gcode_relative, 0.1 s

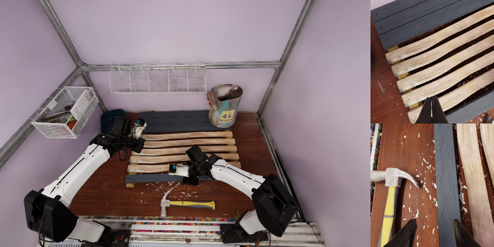R 228 -44 99, 7 57 -82, 100 -6 3, 44. L 376 151 208, 52 -25 -81, -45 -89 -1, 0. Camera -85 -61 878, 65 -2 -76, -5 -100 -2

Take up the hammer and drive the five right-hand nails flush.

T1 G91 G1 X-21.6 Y11.1 Z-10.5 A1.9 B1.9 C0.5 S43.7
